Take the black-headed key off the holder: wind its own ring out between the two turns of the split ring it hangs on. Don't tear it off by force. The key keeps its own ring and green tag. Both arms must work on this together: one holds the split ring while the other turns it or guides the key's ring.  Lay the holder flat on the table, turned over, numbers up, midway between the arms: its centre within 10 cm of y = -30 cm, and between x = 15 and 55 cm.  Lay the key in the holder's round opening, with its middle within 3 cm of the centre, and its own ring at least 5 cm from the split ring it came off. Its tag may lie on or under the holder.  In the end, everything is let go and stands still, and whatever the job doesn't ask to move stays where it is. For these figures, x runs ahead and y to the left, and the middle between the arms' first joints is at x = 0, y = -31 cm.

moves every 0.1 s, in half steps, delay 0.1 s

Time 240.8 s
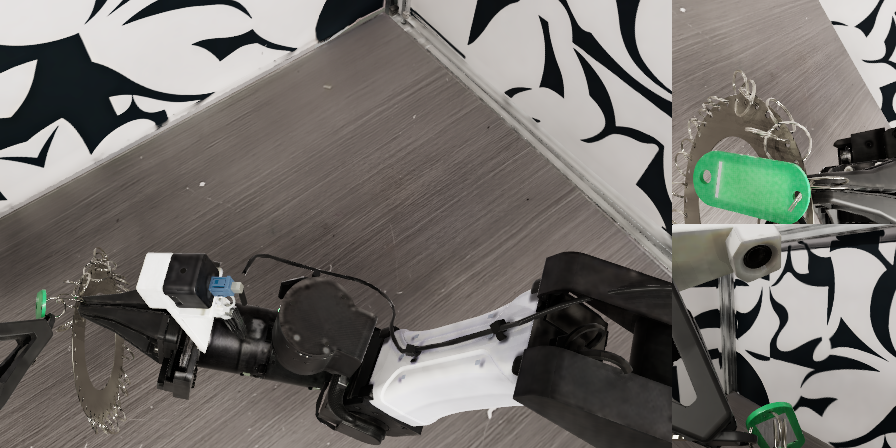C561 R449627305403478513513501599002 L441625299552550570575434492017

R499504496
R499504496
R499504496
R499504496
R499504498
R499504496
R499504496
R499504498
R499504498
R499504498
R499504498
R499504498
R499504498
R499504498 L500504500501500491500
L502510499499500481500
L506516498498500471500
R499502498 L511528494493502464500
R499504498 L512534493491502463500
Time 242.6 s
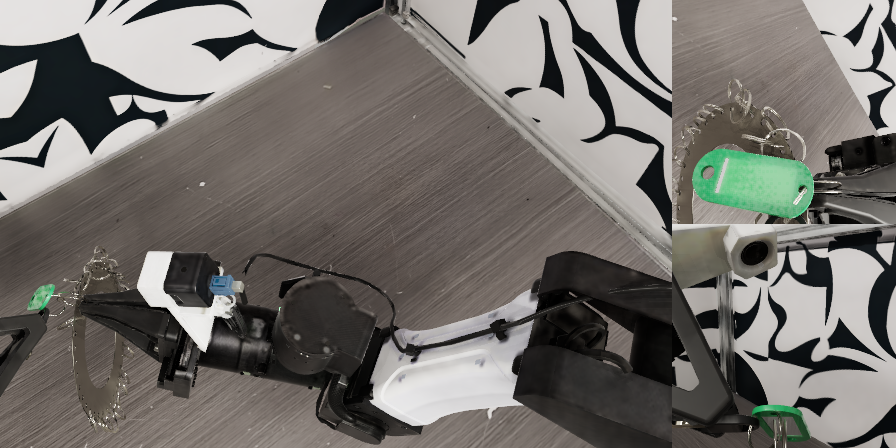C561 R449627305403478513513501599003 L440624299555544571569429490017

L515534494489502464500
L515538494489502464500
L513542495487502464500
L515544494486502462500
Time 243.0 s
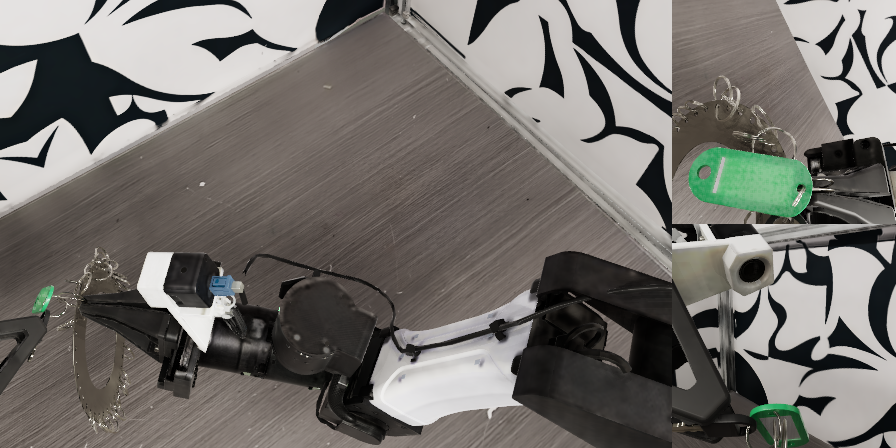C561 R449627305403478513513501599003 L441625299560536571559420490017

L518544496484502463500
L519546495484502463500
L518544498484502463500
R499496498 L512542498486502473500
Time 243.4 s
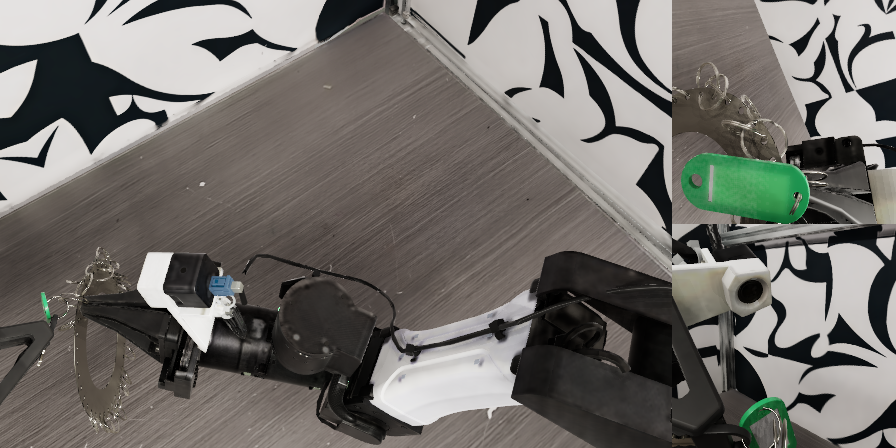C561 R449628305403479513513501599003 L443626298566527570546412491017

R500496500 L508538499487500481500
R500494500 L504540501487498488500
R503490501 L501548502485496493500
R502486499 L498554501483494494500
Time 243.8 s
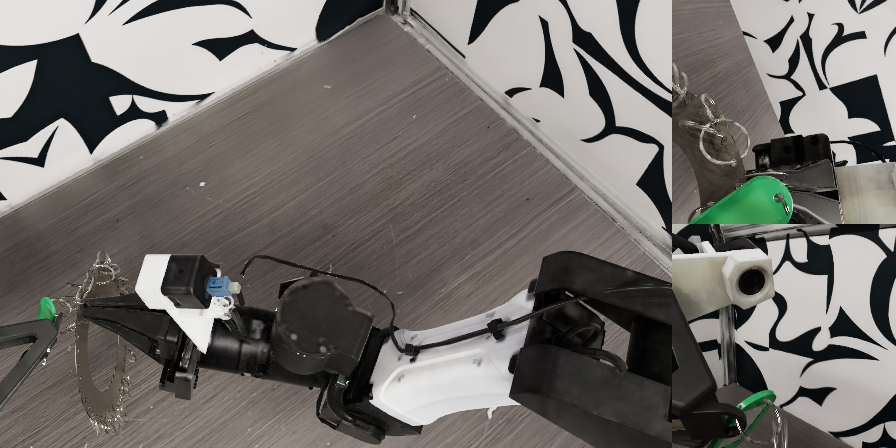C561 R449629305403481513513501599003 L444624298569522569541410487017

R503482501502502506500 L500558500480494492500
R504482501502502506500 L497554499481494494500
R505480502503502508500 L494544502483494495500
R503482503503504508500 L494534502489496498500
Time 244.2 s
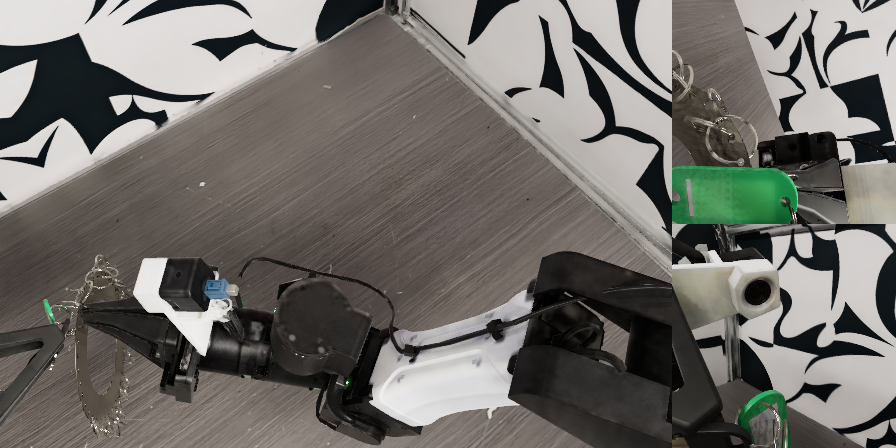C561 R449630305402482512512501599003 L444627298569523569539409491017

R503478501503502508500 L494532502489496498500
R503476501503502508500 L496528501489496500500
R503474501503502509500 L496524501491496499500
R504472499503500509500 L497520499491496499500
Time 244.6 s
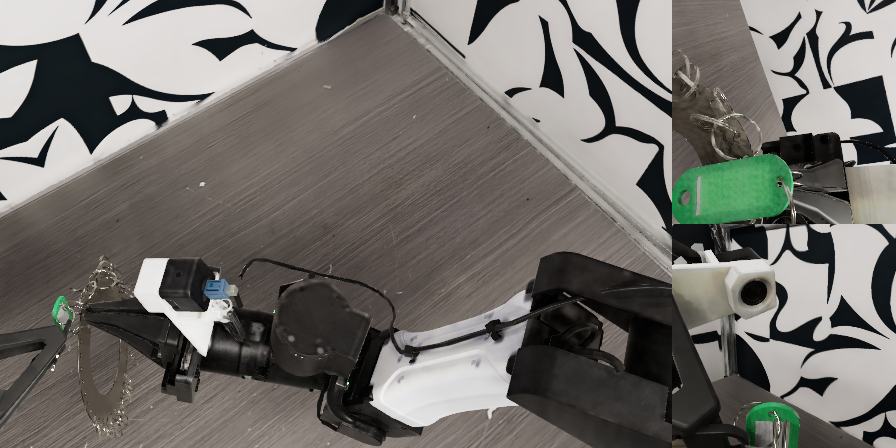C561 R449631306402483514514502599003 L444628298568524569540408493017

R504472499503500509500 L499518498493498498500
R503472497503498509500 L501516497493500498500
R503472497503498509500 L503512497
R503472497503498509500 L505508496
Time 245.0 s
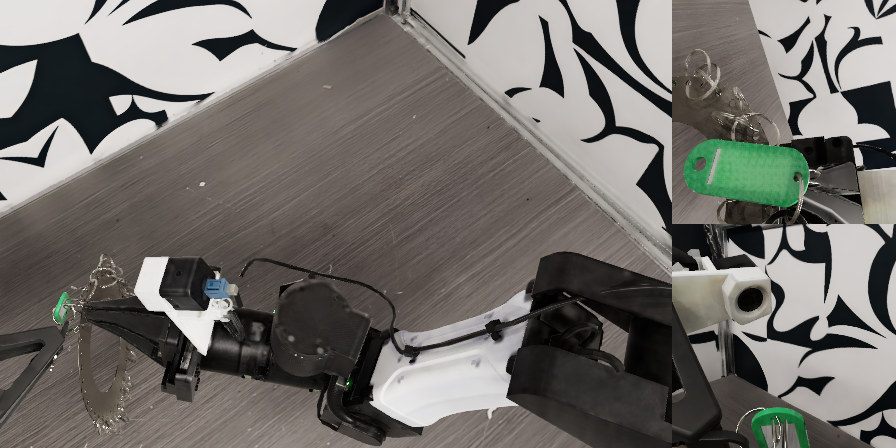C561 R449631306402483514514502599003 L443630298567526570540409495017

R503474497503498509500 L507504495
R503474497503500509500 L508502497
R504474499503500509500 L508502497
R504474499503500509500 L508500497
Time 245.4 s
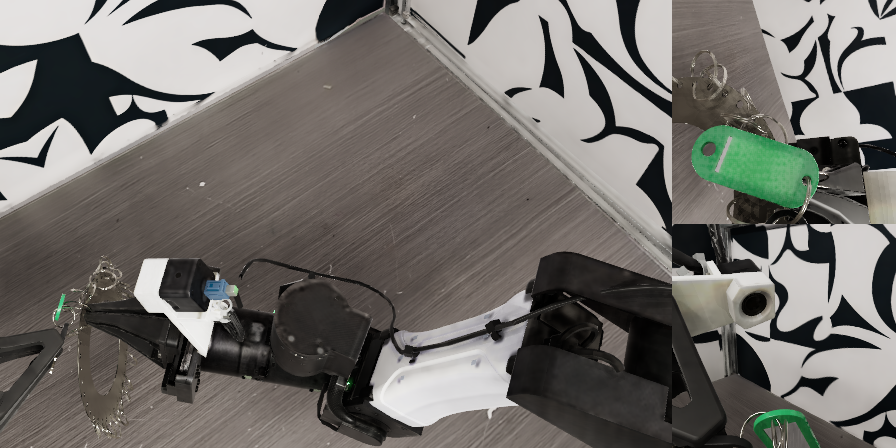C561 R449631305402483513513502599003 L443630298567526570540409495017

R503476501503502509500 L506500500
R503476501503500508500 L506500500
R503478501503500508500 L506500500
R503480501502502506500 L506500498
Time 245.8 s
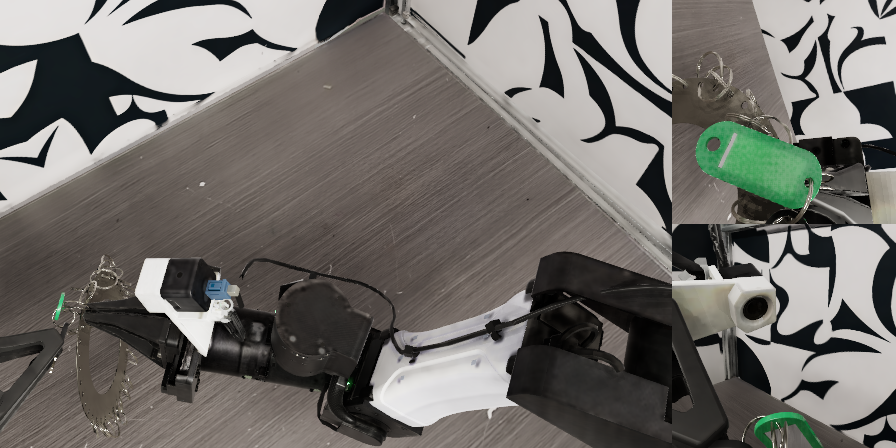C561 R449630305402482513513501599003 L443630298567526570540409495017

R502482499502500506500 L506500500
R502482499 L506500500
R503484501 L506500498
R500486500 L506502498
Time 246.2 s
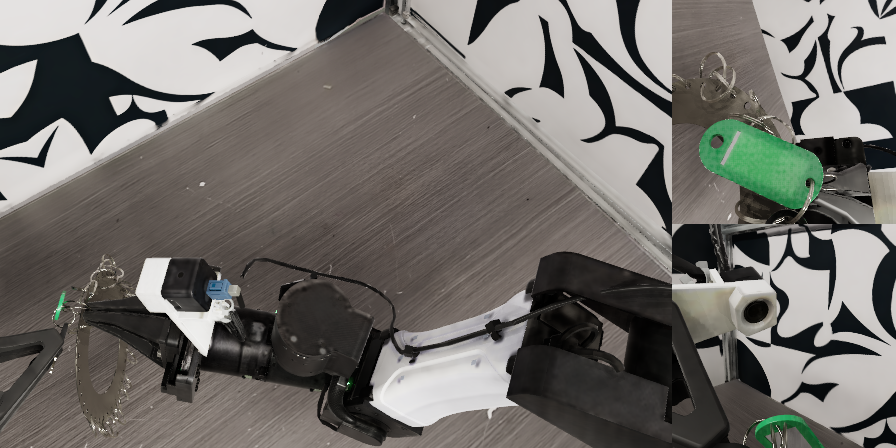C561 R449630305403481513513501599003 L443630298567526570540409495017

R500486500 L506502498
R501486502 L506502500
R501488502 L506500500
R501488502 L506500500
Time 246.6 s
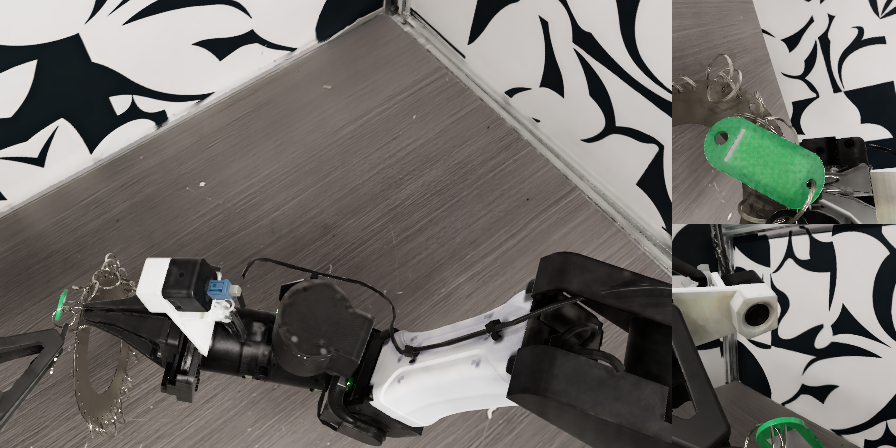C561 R449630305403481512512501599003 L443631298567526570540409496017

R500488500 L506498498
R500490500 L506498498
R501492502 L506496498
R499494503 L506496498
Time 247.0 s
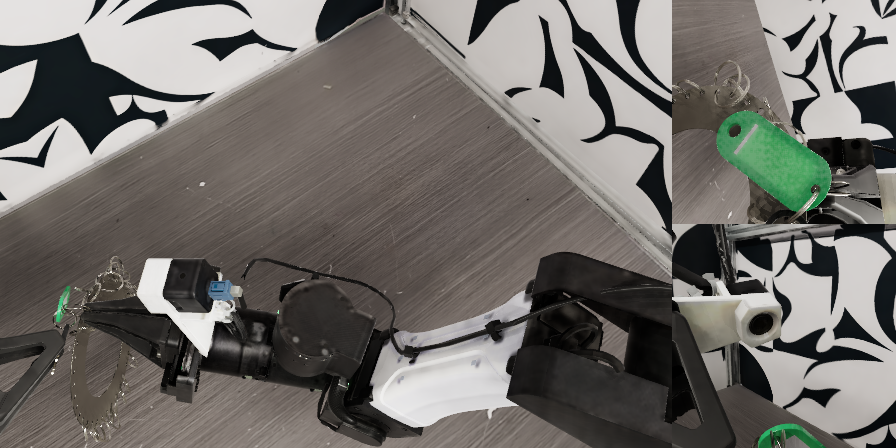C561 R449629305403479512512501599003 L443631298567526569540408496017

R499496503 L506494500
R499496503 L506494500
L506494500
R501500504 L504494501
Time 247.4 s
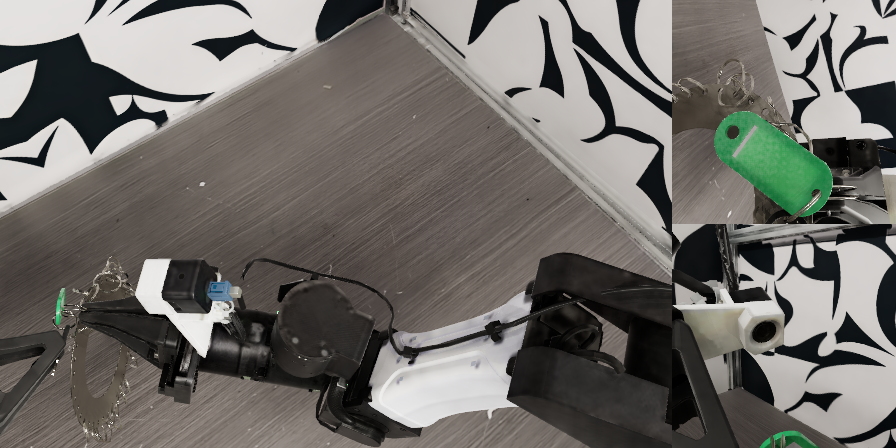C561 R449627304403478511511500599003 L443631298567527569540408497017

R500506506 L504494501
R501512508 L500494500
R501512508 L498494501
R501514508 L498494501
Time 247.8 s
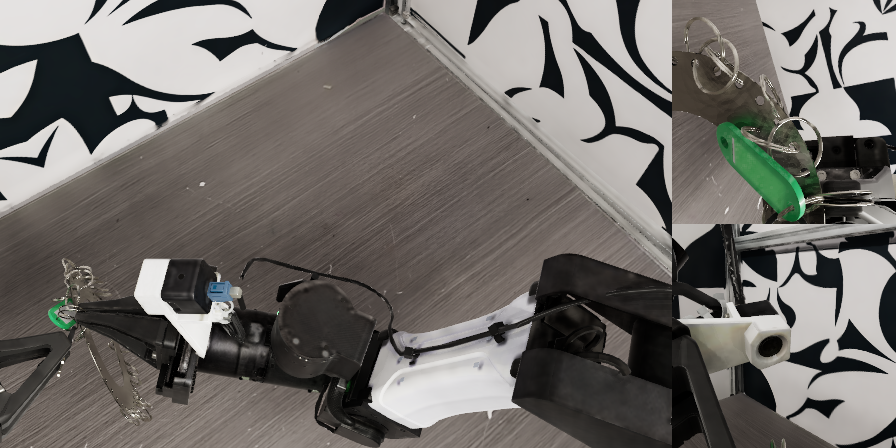C561 R449626304403477511511500599003 L444631298568527568539408497017

R501514508 L496494501
R501514508 L496494501
R501514508 L496494501
R500514506 L496494501
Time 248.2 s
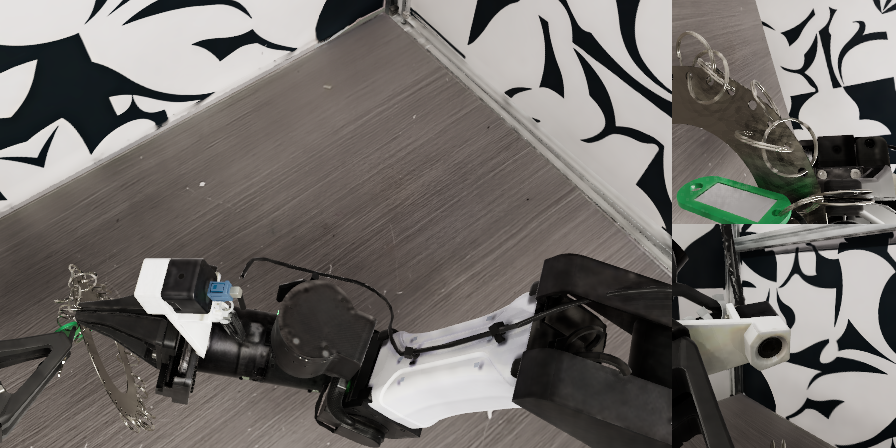C561 R449626304403477511511500599003 L444631298568527568539408497017

R500514506 L496494501
R500514506 L496494501
R500512506 L496494501
R500514506 L496494501
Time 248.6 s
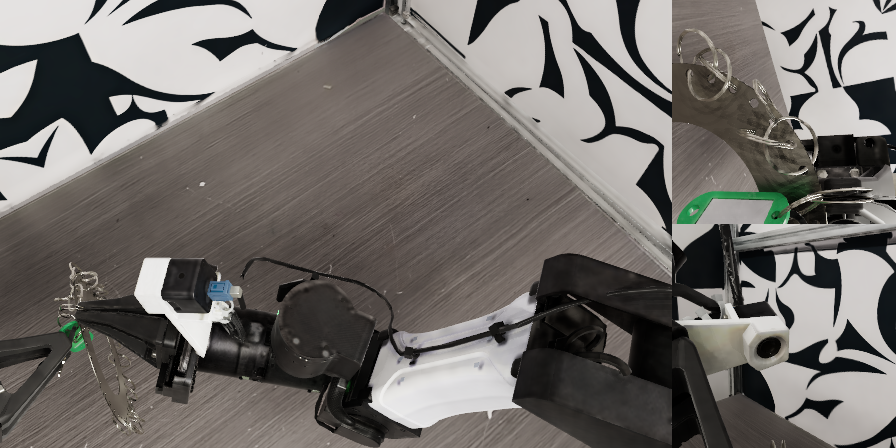C561 R449626304403477511511500599003 L444631298568527568539408497017

R499512504 L496494501
R499512504 L496494501
R499512504 L498496501
R499512503 L498496501
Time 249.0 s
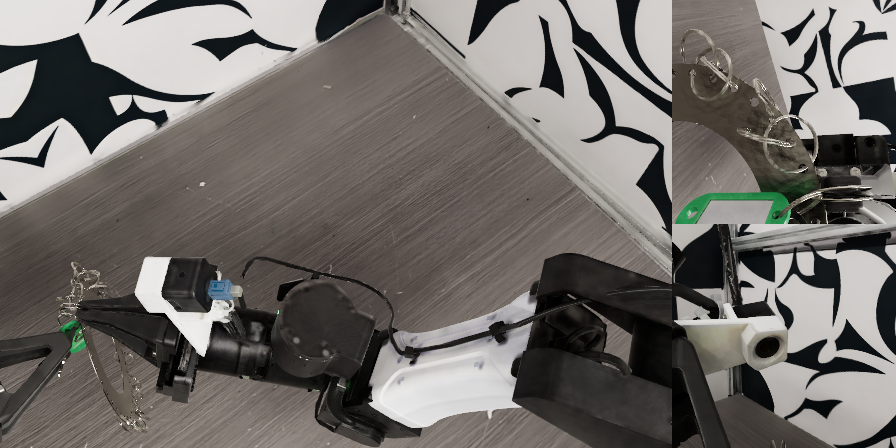C561 R449626304403477511512500599003 L444631298568527568539408497017

R499512503 L498496501
R499512503 L498496501
R499512503 L498496501
R499512503 L498496501
R499512503 L497496499
R498512501 L498496501
R498512501
R498510501
R498510501
R500510500
R500510500 L501496497501500497500
R500510500 L501496496502500493500
R499510498 L504496492501500491500
R499510496 L505496492501502491500
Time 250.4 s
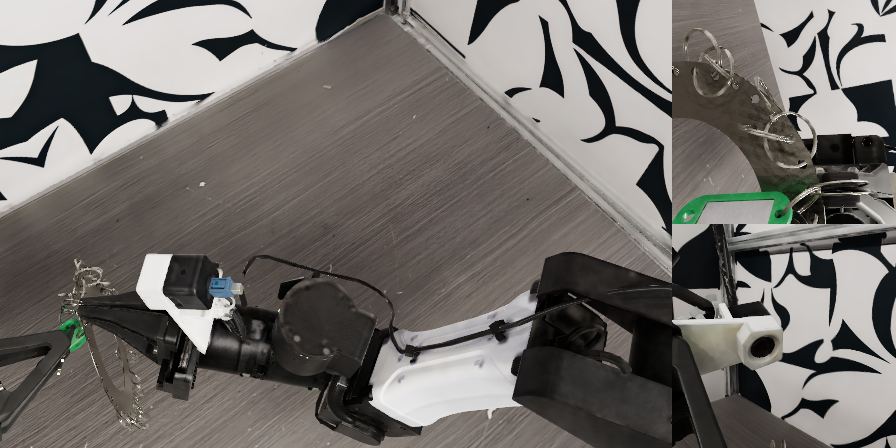C561 R449626305403478512513501599003 L444631298568525569537407497017

R499510496 L507498489500502489500
R499508496 L509496488500502489500
R499508496 L510498488502502487500
R499504498 L512496487502502487500
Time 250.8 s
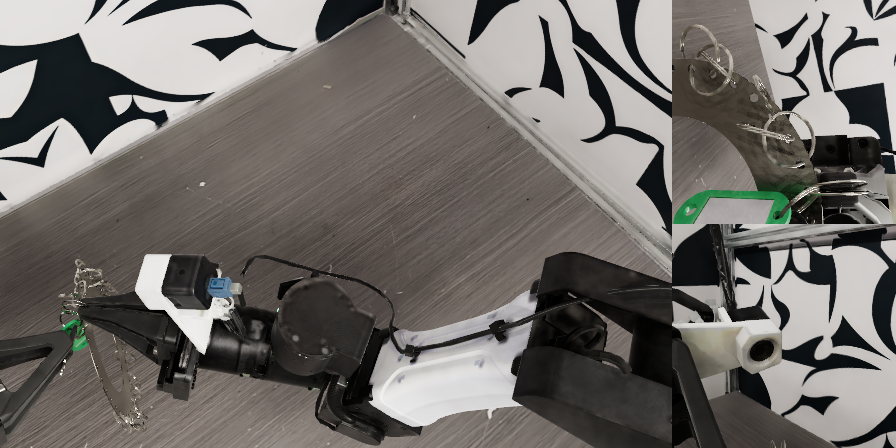C561 R449627305403479512513501599003 L444632298569522569533406498017

L512492487501504491500
L512488487502504493500
R501498496 L510488486502504495500
R501498497 L510488486503504497500
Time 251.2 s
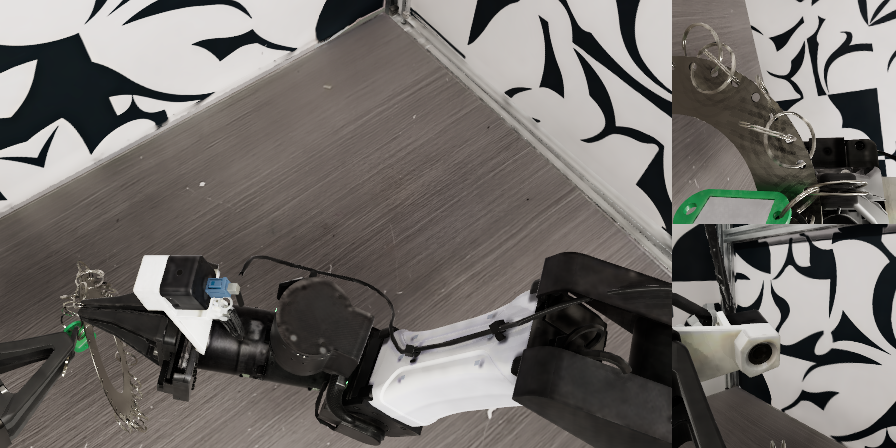C561 R449628305403480512513501599003 L444633298569521570530405499017

R501498497 L512488485503506497500
R501498497 L512488487501506497500
R501498497 L510488488
L509490488
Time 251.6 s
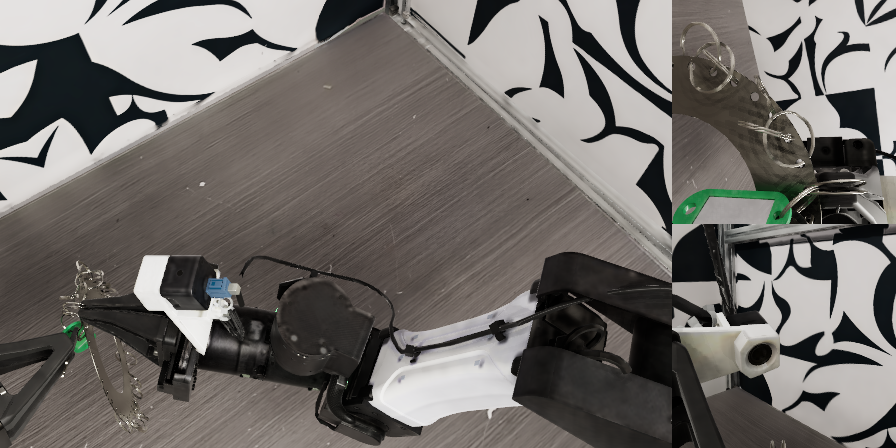C561 R449627305403478512512501599003 L444632298569520570530405498017

L507494491
R500504500 L506500493
R498506501 L505502496
R498506501 L503502497
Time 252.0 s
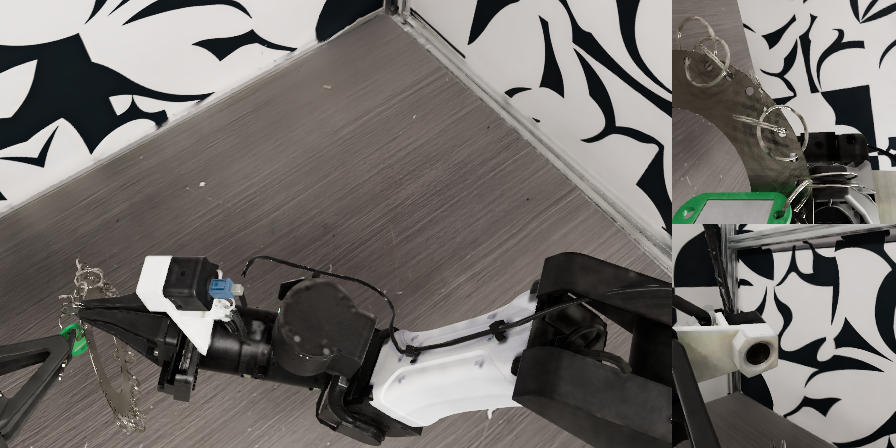C561 R449627304403478511512500599003 L445631297570520569529404498017

R498504501 L504502499
R499504503
R499504503
R499504503
